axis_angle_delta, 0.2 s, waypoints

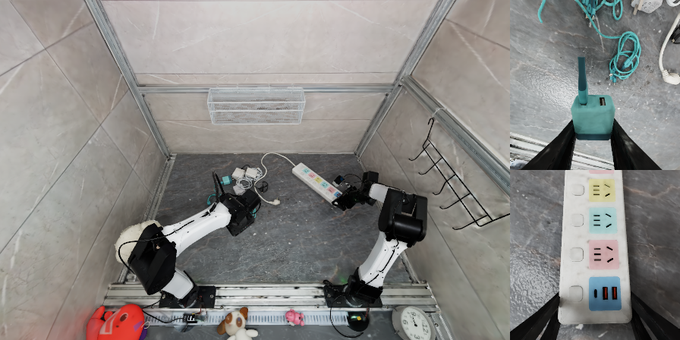R 419 -368 24, 41 35 -84, 65 -76 0, 79. L 240 113 109, 22 -4 -98, 58 -80 16, 40. Camera -112 57 897, 64 0 -77, 0 -100 0

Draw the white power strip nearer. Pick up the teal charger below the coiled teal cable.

right position: -4.4 2.1 0.0; rotation: -0.28 0.54 -0.79 1.8; gripper: 3.8
left position: 0.0 -4.4 2.3; rotation: -0.05 -0.76 -0.65 22.3; gripper: 0.0
